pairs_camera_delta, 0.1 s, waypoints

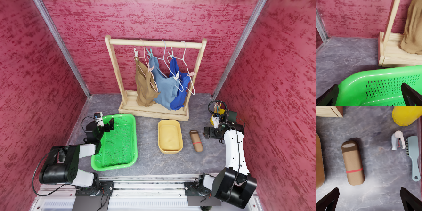R 337 179 814, -1 30 95, 100 6 -1, 96. L -366 99 916, 1 -56 83, 100 -3 -3, 96. Camera 899, 3 -64 -77

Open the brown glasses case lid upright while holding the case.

R: position x=+0 y=+3 z=-5 rotation rx=-1.5 ry=-0.1 rz=-0.1
